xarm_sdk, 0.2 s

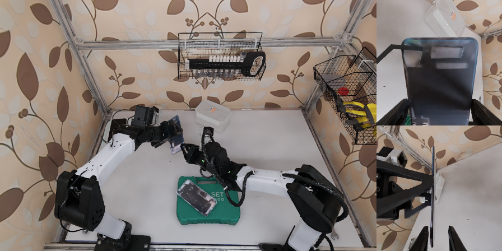R 318 89 196, 67 70 -26, 35 -61 -71, 27. L 371 144 206, 52 -54 -66, 4 -76 65, 77. Camera -176 18 893, 66 7 -75, 7 -100 -4
right.set_servo_cartesian([318.1, 89.3, 196.3, -110.1, -40.5, -30.5])
right.set_gripper_position(249)
left.set_servo_cartesian([371.2, 144.3, 205.7, 135.4, -22.0, 23.3])
left.set_gripper_position(713)

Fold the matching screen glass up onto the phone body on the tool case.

right.set_servo_cartesian([317.0, 93.3, 200.4, -109.4, -41.4, -30.0])
right.set_gripper_position(243)
left.set_gripper_position(510)
